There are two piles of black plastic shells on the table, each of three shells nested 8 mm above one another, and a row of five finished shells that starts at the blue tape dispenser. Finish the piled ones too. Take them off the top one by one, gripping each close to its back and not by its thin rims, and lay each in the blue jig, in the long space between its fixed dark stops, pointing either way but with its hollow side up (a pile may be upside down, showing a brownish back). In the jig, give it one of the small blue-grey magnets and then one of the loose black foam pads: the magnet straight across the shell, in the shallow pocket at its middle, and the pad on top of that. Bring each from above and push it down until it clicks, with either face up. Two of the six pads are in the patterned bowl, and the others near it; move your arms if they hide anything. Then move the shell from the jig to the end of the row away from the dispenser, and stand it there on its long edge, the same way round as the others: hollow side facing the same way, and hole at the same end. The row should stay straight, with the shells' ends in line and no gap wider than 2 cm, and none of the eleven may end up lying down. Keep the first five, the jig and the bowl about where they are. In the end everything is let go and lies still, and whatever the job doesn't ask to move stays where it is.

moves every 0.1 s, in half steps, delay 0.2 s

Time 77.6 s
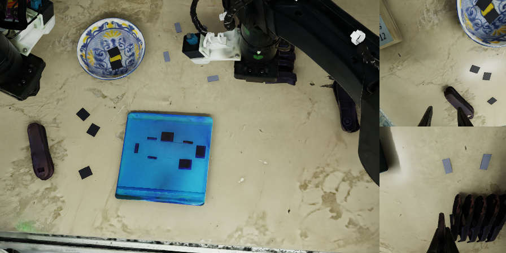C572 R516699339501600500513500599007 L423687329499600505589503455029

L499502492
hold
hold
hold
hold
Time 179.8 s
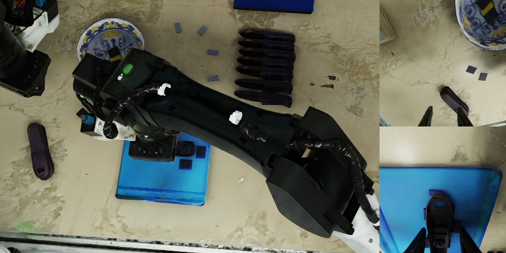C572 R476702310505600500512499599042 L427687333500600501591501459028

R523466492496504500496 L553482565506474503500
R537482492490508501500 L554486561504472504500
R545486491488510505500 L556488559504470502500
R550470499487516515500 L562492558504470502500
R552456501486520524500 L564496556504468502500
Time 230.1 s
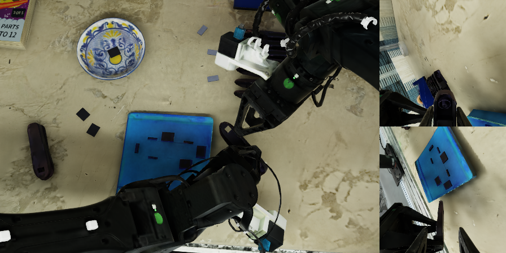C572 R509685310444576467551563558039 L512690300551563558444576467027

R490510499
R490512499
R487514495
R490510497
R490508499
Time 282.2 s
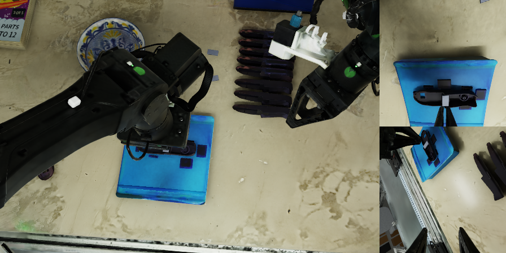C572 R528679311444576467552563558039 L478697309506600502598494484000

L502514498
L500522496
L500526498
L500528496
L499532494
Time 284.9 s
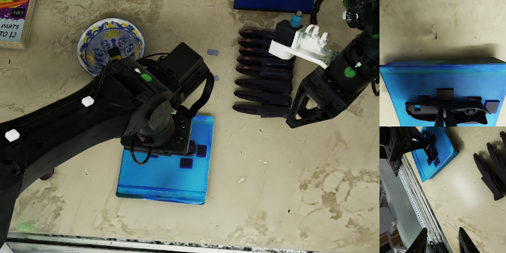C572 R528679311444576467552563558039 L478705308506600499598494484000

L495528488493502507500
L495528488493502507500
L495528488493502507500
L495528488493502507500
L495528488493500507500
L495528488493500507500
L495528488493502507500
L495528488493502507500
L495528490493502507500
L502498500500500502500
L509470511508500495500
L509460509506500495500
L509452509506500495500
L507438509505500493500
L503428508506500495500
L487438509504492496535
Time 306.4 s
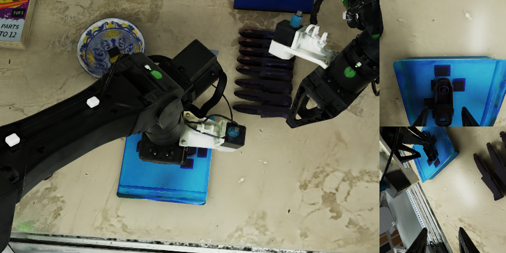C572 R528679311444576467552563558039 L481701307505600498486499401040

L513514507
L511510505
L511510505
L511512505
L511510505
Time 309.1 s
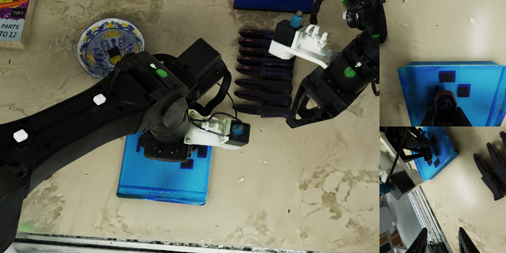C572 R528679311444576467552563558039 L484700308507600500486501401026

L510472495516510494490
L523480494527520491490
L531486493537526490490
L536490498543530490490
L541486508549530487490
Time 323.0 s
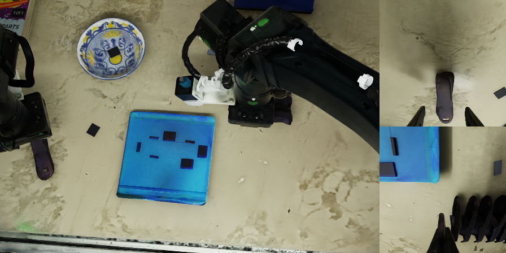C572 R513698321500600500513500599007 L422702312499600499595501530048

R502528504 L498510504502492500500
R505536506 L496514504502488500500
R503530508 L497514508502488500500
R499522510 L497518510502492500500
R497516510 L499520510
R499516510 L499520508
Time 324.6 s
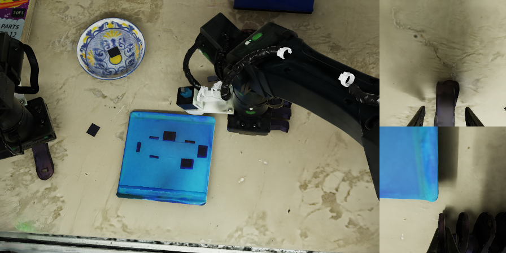C572 R513708320501600500513500599007 L422708312499600499593501536048

hold
hold
hold
hold
hold
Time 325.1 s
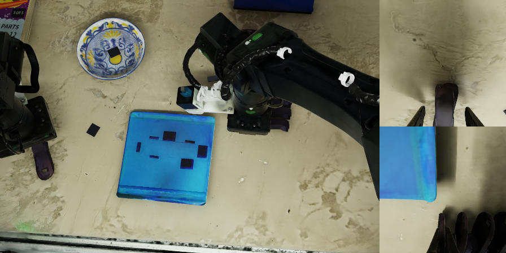C572 R513708321501600500513500599007 L422708313499600500593501536048

R500504502
R500508500
R500508500
R500506500
R500502500500502500514 L500500500500500500460
R500502500500502500508 L500500500500500500460
R498480502502502502506 L501478506504500500473
R495458507504502504500 L499458512508500499475
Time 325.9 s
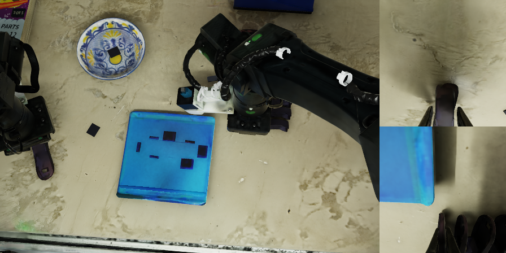C572 R513709321501600500513499599012 L422708313499600500593501536027

R495444507504500504500 L499442512508500499475
R495430507505500506500 L499428512508500499475
R496412502505500506500 L513440507512498495490
R500394498504500504500 L526460499513496489490
R500404496511496509540 L546472497520492480490
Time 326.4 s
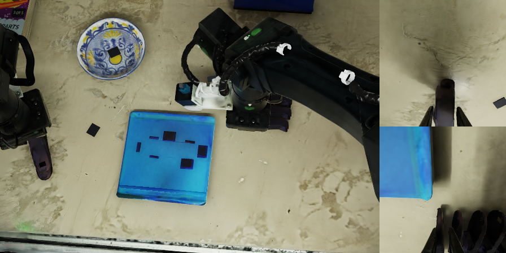C572 R513706322501600500513499599015 L422702315500600502593500536026

R499424494515490513540 L562476498527488471490
R503444490522480518523 L575476504533488465490
R503456492527474523500 L578470514536488460490
R496456498533470529500 L581464524536490456490
R485450510540468534500 L583460528538490454490
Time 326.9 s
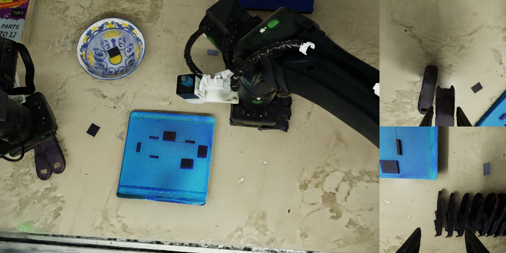C572 R514695321496600506508494600055 L429699312512598514590484541026

R477446514542466538500 L585456527537494450490
R473446515542464540500 L585452527537496448490
R471446513542462540500 L587446529535500448490
R471444513542462540500 L589444529535502446490
R469442511542462540500 L591440529535506444490
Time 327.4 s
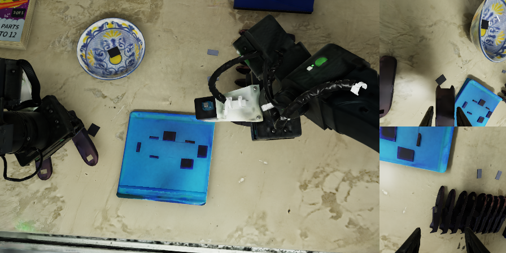C572 R516692319480596522492476597055 L443694314535588532578454541026

R469440511542462540500 L589438527535508444490
R469438511544460540500 L591434527532512442490
R469436509544460542500 L591428527532516442490
R471434507544458542500 L591424525532520442490
R468432505546458541500 L593424523530522443490
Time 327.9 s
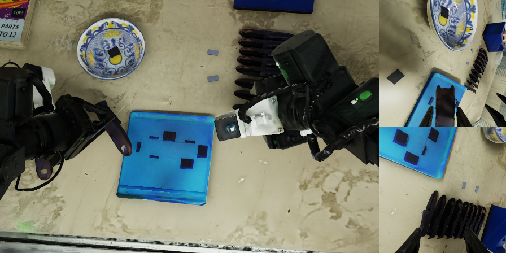C572 R516688319459585533479455587055 L457690316559569541561428534027

R468430503546458541500 L592428519529528445490
R468430499546458540500 L592426515527530445490
R470428499546456540500 L590420515529534445490
R472428497548456539500 L590416511529536447490
R475428494548456541500 L589414507529540449490
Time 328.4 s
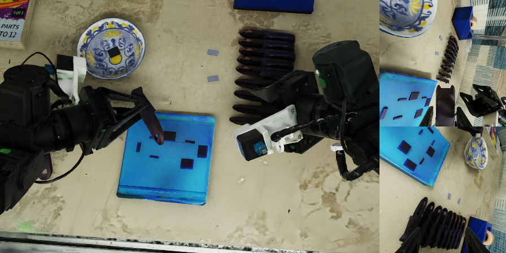C572 R515684319438568538472435571055 L472684319581545538539411523027

R475428491548456541500 L587410503529542451490
R475424491550454541500 L587404503531544453490
R475422489550454539500 L587398507533546452490
R478426486550454539500 L577402504532544459490
R480436482548454537500 L564412497531540465490
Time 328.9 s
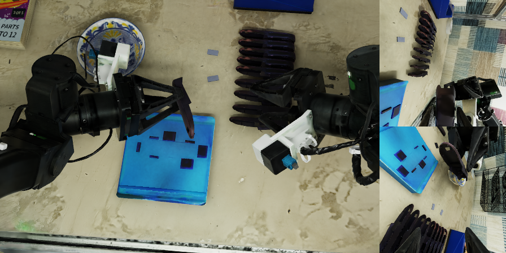C572 R515679319419547535474418550055 L487680321595521521518403515027

R484442480546454536500 L547424491527532473490
R484440478548454535500 L539436488524526477490
R488438477550454535500 L527450489520520484490
R489440475550456535500 L521458490519516486490
R491440475550456535500 L513464491517512490490
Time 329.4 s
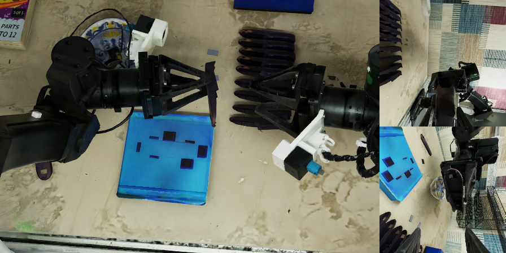C572 R513674319406524524482405526055 L497672323600505504505400507027

R493442475548456535500 L511468493517510492490
R481450474537466526500 L509472493515508492490
R471460473526476517500 L509474493515506492490
R465462473519484510500 L510476495515506492490
R464474478511490507500 L510476495516504494490
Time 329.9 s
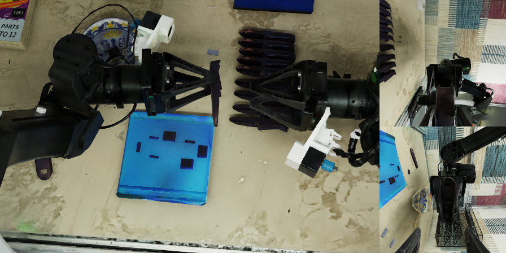C572 R511670318400504508497400505055 L498670322600502500502400505027

R471486487504494504500 L508478495514504495490
R475490494 L504484496510502497490
R478490498 L502488498508502497490
R476488500 L500492500
R476488500 L500494500
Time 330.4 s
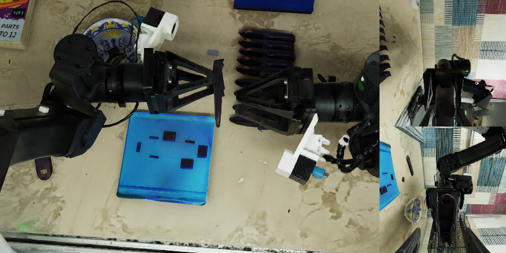C572 R506669314400501501499400501055 L499668322600500498500400501027

R480486502
R486484503
R490480505
R492480505
R492480503
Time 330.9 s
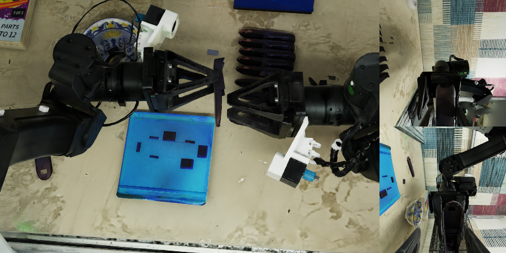C572 R503670314400502502498400501055 L500667322600499498499400499027

R492480503
R494482503
R496488502
R498492500
R500496500
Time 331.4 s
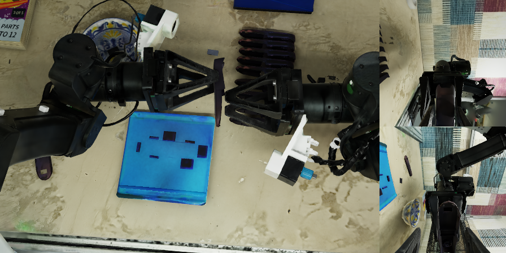C572 R502668314400501502499400500055 L500667322600499498499400499027

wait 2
R502494500
R502490500
R496490500
R490492499
R484494500
R486496497
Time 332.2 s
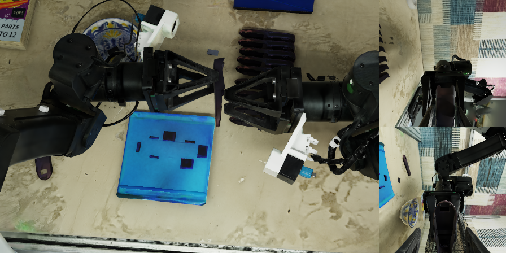C572 R502667314400500502500400499055 L500667322600499498499400499027

R488498501
R490500501
R492502503
R496504500
R500504502496500498460
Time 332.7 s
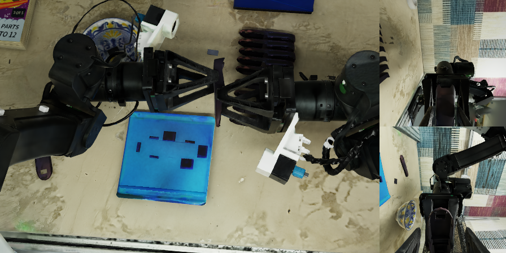C572 R499666314400500501500400498055 L500667322600499498499400499027

R500504502496500498460
R500504500496500498463
R500500500498500500475
R500500500498500500475
R500500500498500500475
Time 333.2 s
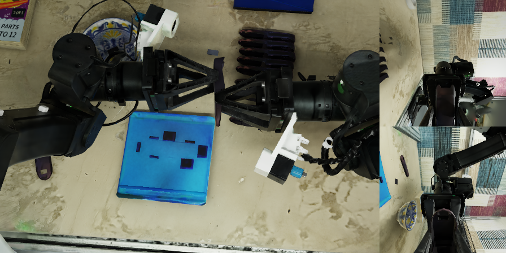C572 R499667314400500502500400499026 L500666322600499498499400498027

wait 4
L500504500498498500522
L500504500500498500522
L500502500500500500520
hold
hold
hold
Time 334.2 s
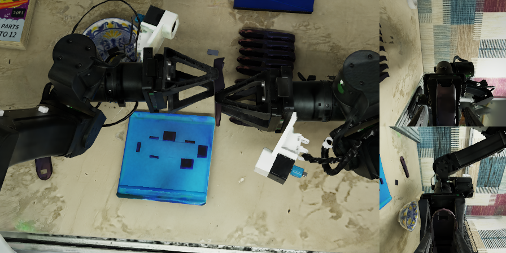C572 R499667314400500502500400501026 L499667322600499498499400499047

R514500503 L484500504
R528502503 L468500505500498500500
R538502502 L456502502
R544502498 L448498501
R523506486497502494490 L445496498506494501480
R502510478491504491490 L443494494513488505480
R488514479484512484490 L431500495515480513490
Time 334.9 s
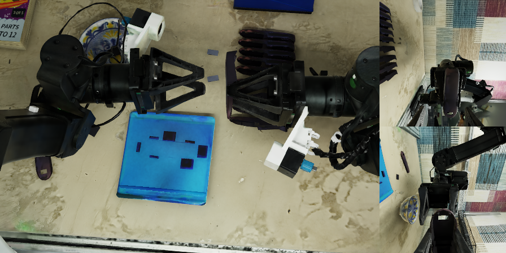C572 R504667317400500505500400501026 L493669323600501501501400502043

R480528486473520477490 L420510500518472518500
R487536493474522479490 L438516502512476517500
R488544499469526475490 L436528505510474523500
R486550501465532471490 L430538507509470529500
R484550498463534468490 L414540509510466535500
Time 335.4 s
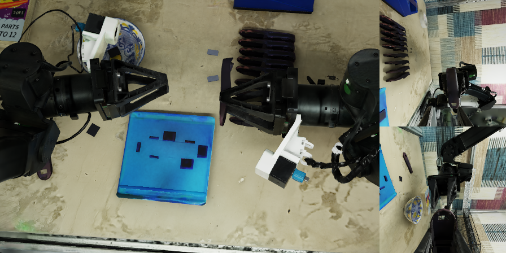C572 R501666314401508511493401508026 L481668322599507514508401492028

R484544500463536468490 L410540507510466541500
R485542508461540468490 L416546505507472548500
R485540512461542468490 L418552502503476550500
R487540509461542468490 L422546502502480554500
R491538509463542468490 L422538502502484556500
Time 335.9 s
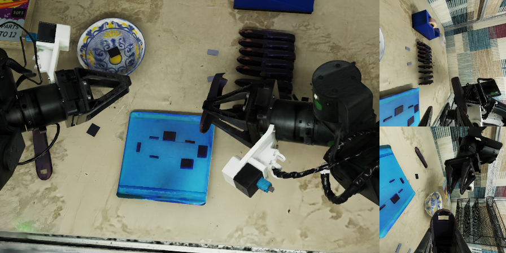C572 R495672313407528524479407529026 L465673324590526536532406488028

R493536507463542468490 L426532500502488558500
R492536505463542468490 L427530497502492558500
R492540505460542466490 L429530495498496559500
R492548505460542466490 L431528495496500559500
R496556502458542464490 L433524495494504559500
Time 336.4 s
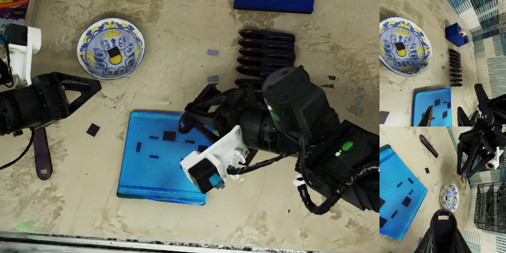C572 R489675313420549535473419552026 L451679325573552545562422490028

R498556498458542464490 L435524495492506559500
R500550496460542464490 L439530492488510558500
R499548494460540464490 L441530490484512558500
R501548492460540464490 L443526490482516556500
R503550490460540464490 L447522489481518554500
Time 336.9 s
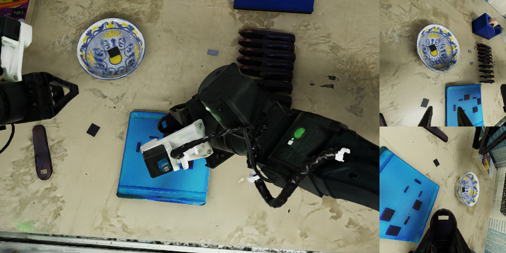C572 R483681313440570538473438573026 L441682325552575542585448488028

R505550485460540464490 L450518487479522552500
R504548481460538464490 L456518484477524551500
R506546481460538462490 L458516484475526549500
R506546479460538462490 L460514484473528547500
R510546477460538460490 L462512482470530543500
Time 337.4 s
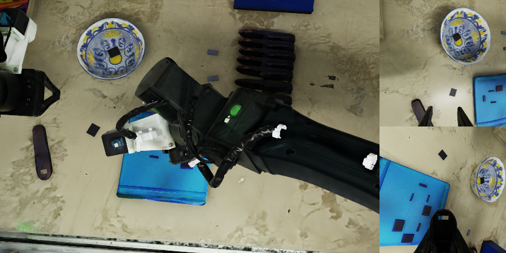C572 R478686314462586533483459589026 L432686326530591529595476480028

R511546473458536460490 L464510482468530541500
R515546470458536460490 L470508479466532540500
R517544468458536458490 L474506479464532540500
R519542466458534458490 L480502478473524529500
R520538462460530462490 L484500478480512518500
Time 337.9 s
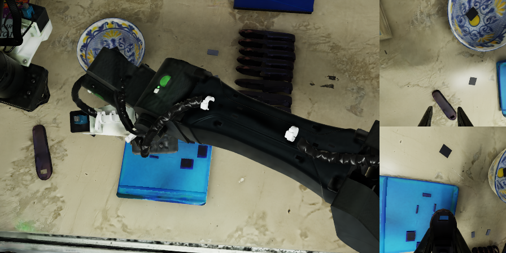C572 R472691314483596520498479598026 L427688326509599511593496463028

R526534459462526466490 L486498477487504509500
R536532458469516471490 L490496485490502505500
R536530462475510476490 L493496491492500503500
R537530464480504480490 L495496492492498503500
R525532473482502486490 L495498492494498503500
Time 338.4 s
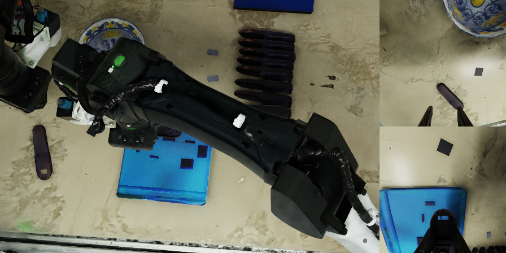C572 R470696313499600507513493599026 L426688324501600503589500455028

R520532476485500487490 L497500494
R520530478487500487490 L497502494
R520526480487500489490
R520522480487500489490
R518522480487500489490
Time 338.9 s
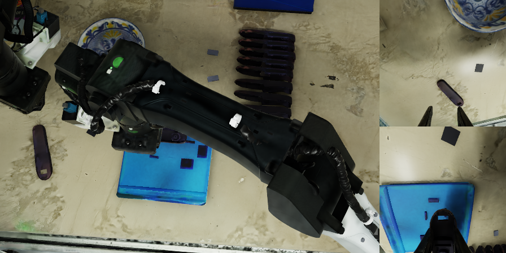C572 R471697312501600505514495599026 L425688323500600500589500455028

R520522480487498489490
R516520482489500491490
R513512487493500493490
R509506493
R506504497
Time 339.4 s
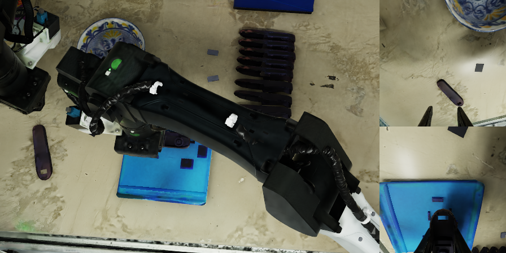C572 R473700310505600501514498599026 L425688323500600500589500455028

hold
hold
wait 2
R500508500
R502516502
R500520502
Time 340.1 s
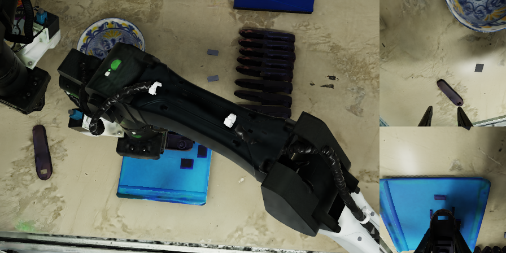C572 R474700309507600499514500599026 L425688323500600500590500456028

R495516507
R489504509503500508490
R489502511505500508490
R489502511505500508490
R491502509505500508490
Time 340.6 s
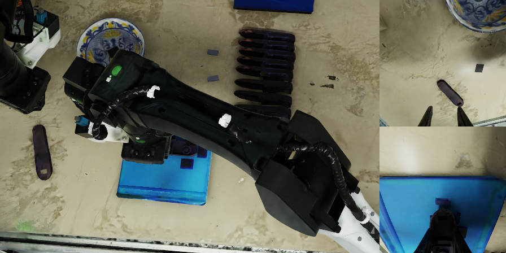C572 R475705308509600498514501599026 L425688323500600500590500456028

R491500509505500508490
R491500509505500508490
R491500509503500506490
R491500509503500506490
R491500509503500506490
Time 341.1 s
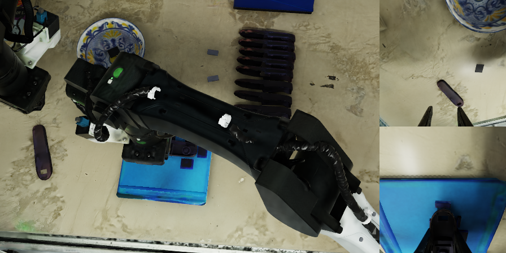C572 R475706308508600498514501599026 L425688323500600500590500456028

R491500509503500506490
R491500509503500506490
R491500507
R492500505
R492500505502500504514
R492500505
R492500505
R498494502502500502491
R502492500500500500490
R504492500500500498493
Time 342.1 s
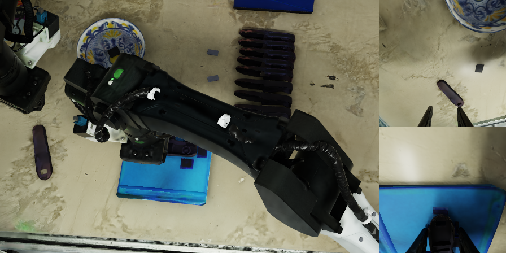C572 R474707309506600499514500599038 L425688323500600500590500456028

R504494498
R504494498
R504494500
R504494500
R506496503
R509500507
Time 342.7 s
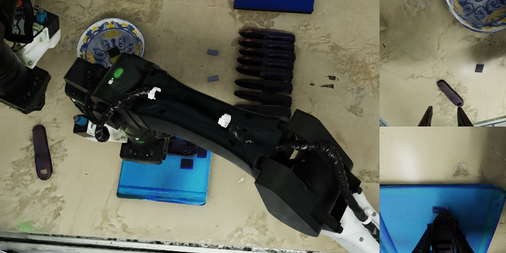C572 R474706309506600499514500599030 L425688323500600500590500456028

R509500507
R509502507
R509502505
R509500505
R507500505
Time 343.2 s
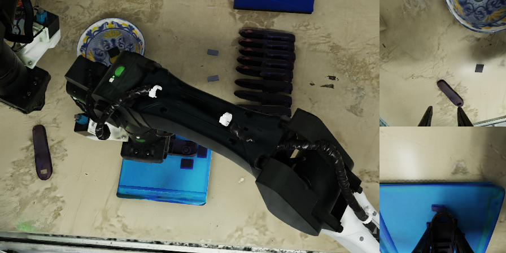C572 R474706309506600499514500599030 L425688323500600500590500456028

R505498506
R505498506
R505498506
R505498506
R505498506
R504498504
